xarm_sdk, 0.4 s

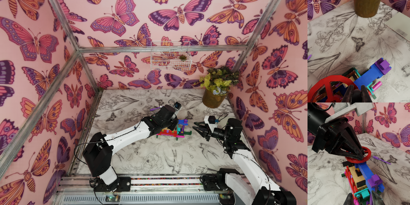R 251 -168 214, 49 86 -16, 87 -49 1, 23. L 309 -59 201, 56 -56 -61, -71 -71 0, 13. Camera -120 61 885, 63 1 -78, -1 -100 -2
right.set_servo_cartesian([250.8, -167.5, 213.9, 176.9, -80.8, 63.7])
right.set_gripper_position(200)
left.set_servo_cartesian([308.7, -58.7, 201.0, 179.6, -52.2, -44.5])
left.set_gripper_position(119)

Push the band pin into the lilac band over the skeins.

right.set_servo_cartesian([250.9, -167.5, 214.0, 175.8, -80.8, 64.7])
right.set_gripper_position(203)
left.set_servo_cartesian([307.2, -57.2, 201.9, 179.6, -52.2, -44.5])
left.set_gripper_position(298)
